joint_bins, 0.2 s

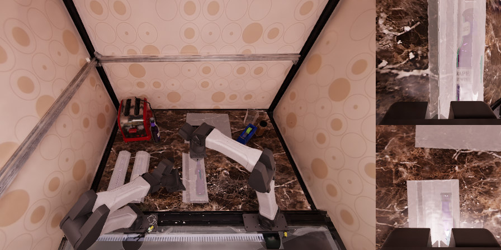R joints 51 117 112 -74 12 51, 256 13 137, 28 1 -96, -1 -100 -1, 2. L joints -39 67 24 -9 18 -51, 143 80 38, 26 -60 -76, 2 -78 63, 3. Camera -125 62 876, 64 -1 -77, -1 -100 0

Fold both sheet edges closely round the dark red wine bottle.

130 133 117 143 128 130 0 128 128 128 128 128 128 0
